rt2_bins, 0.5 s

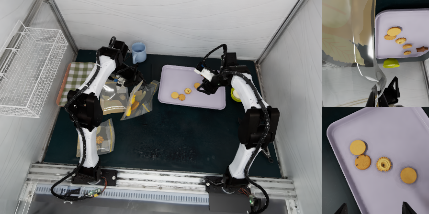R 445 -176 151, 29 51 -81, 86 -51 -2, 57. L 410 108 184, -2 -69 -72, 100 -8 5, 3. Camera -117 14 961, 47 1 -88, 6 -100 2

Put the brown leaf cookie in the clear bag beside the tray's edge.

0 154 94 109 130 125 99 101 128 128 128 128 128 128 255
